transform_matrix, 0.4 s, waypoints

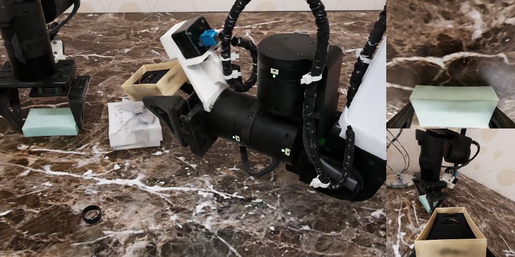R 266 46 109, 61 78 -11, 78 -59 20, 46. L 324 231 16, -3 2 -100, 5 -100 -2, 89. Camera -146 9 397, 76 0 -65, 0 -100 -1
right matrix: -0.096 0.783 0.614 0.266 0.211 -0.587 0.782 0.046 0.973 0.205 -0.109 0.109; gripper: 0.046
left matrix: 0.998 0.048 -0.029 0.324 0.049 -0.999 0.017 0.231 -0.028 -0.018 -0.999 0.016; gripper: 0.089

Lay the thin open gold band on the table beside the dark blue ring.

right matrix: -0.096 0.784 0.614 0.266 0.211 -0.587 0.782 0.046 0.973 0.205 -0.109 0.109; gripper: 0.045
left matrix: 0.950 -0.311 -0.025 0.308 -0.307 -0.920 -0.243 0.171 0.053 0.239 -0.970 0.132
